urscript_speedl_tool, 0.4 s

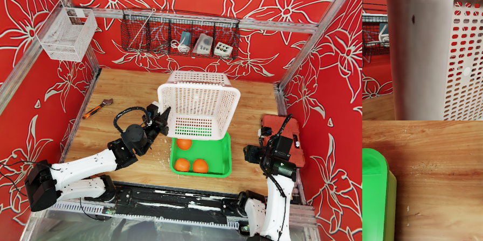R 324 809 337, -10 79 60, 98 19 -8, 60. L -40 652 441, 50 -6 86, 87 -3 -50, 9. Camera 971, 2 86 51, 100 -2 0

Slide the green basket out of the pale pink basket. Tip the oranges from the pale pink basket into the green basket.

speedl(in_tool([0.000, 0.000, 0.000, 0.00, 0.00, 0.00]), a=5) # right
rq_move(90) # right
speedl(in_tool([-0.004, -0.135, -0.048, 0.01, -0.64, -0.32]), a=5) # left
rq_move(255) # left
